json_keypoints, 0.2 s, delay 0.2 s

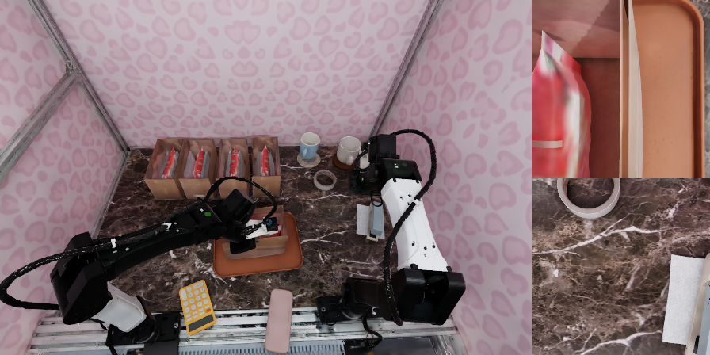R 294 -359 243, 47 -8 -88, -18 -98 0, 40. L 192 -29 142, 11 -48 -87, -99 -3 -10, 4. Camera -137 -26 881, 61 -7 -79, -10 -100 1
{"right": {"points": [237.0, -349.2, 347.7, 299.1, -329.8, 242.6, 288.5, -388.8, 242.5]}, "left": {"points": [179.1, 29.2, 246.5, 179.6, -29.4, 141.0, 203.9, -28.6, 143.6]}}

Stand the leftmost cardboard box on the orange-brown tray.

{"right": {"points": [237.0, -349.2, 347.8, 299.2, -330.0, 242.7, 288.6, -388.6, 242.6]}, "left": {"points": [175.7, 27.4, 235.1, 157.3, -27.5, 126.3, 213.0, -26.5, 130.8]}}
